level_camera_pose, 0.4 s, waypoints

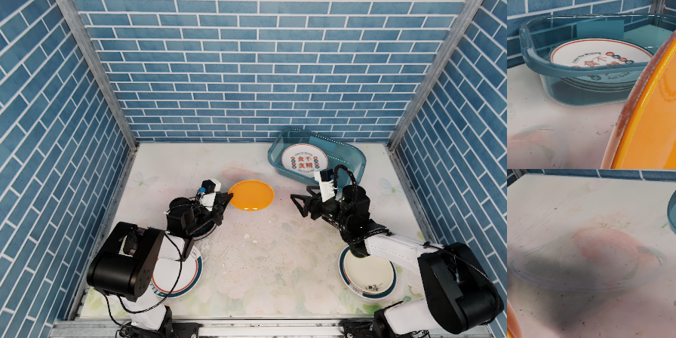R 163 724 494, -67 28 69, 74 30 60, 75. L -73 744 496, 71 10 70, 71 -8 -70, 4. Camera 890, 1 77 63, 100 -1 0
R541681373433528569574530560075 L482686374571510570571492430004

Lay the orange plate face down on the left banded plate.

R534678367430505571571507570088 L482678376571500570570499429000
